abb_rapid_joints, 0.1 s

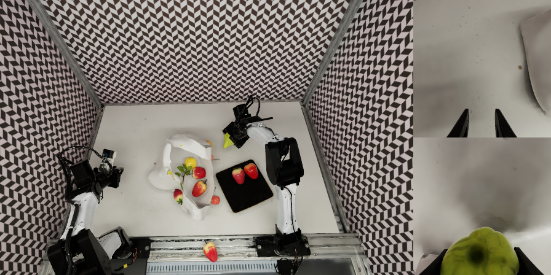R joints 15 125 94 -36 -13 61, 475 -136 47, 30 29 -91, -63 -66 -42, 67. L joints 25 62 30 -16 28 29, 291 353 114, 72 -19 -67, -25 -97 0, 29. Camera -111 -29 978, 54 1 -84, -1 -100 -2
T_ROB_R: MoveAbsJ [14.9,124.5,93.8,-36.4,-12.9,60.9], vmax, fine, tool0;
T_ROB_R: g_MoveTo 67.1;
T_ROB_L: MoveAbsJ [24.9,62.4,30.4,-16.4,27.9,28.6], vmax, fine, tool0;
T_ROB_L: g_MoveTo 28.7;

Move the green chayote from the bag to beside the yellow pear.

T_ROB_R: MoveAbsJ [14.9,125.2,92.0,-35.0,-12.6,61.0], vmax, fine, tool0;
T_ROB_R: g_MoveTo 82.1;
T_ROB_L: g_MoveTo 28.3;
